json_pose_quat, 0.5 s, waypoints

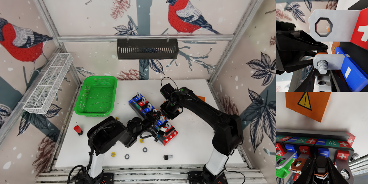R 316 -105 141, 11 13 -98, -79 -59 -17, 26. L 325 -63 138, 60 -80 -1, -1 1 -100, 31. Camera -111 72 887, 64 -1 -77, -2 -100 0
{"right": {"position": [0.316, -0.105, 0.141], "rotation": [0.084, -0.891, 0.445, -0.021], "gripper": 0.026}, "left": {"position": [0.325, -0.063, 0.138], "rotation": [0.219, -0.227, 0.675, -0.667], "gripper": 0.031}}

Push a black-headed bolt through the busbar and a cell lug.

{"right": {"position": [0.311, -0.096, 0.142], "rotation": [0.086, -0.890, 0.448, -0.016], "gripper": 0.000}, "left": {"gripper": 0.000}}
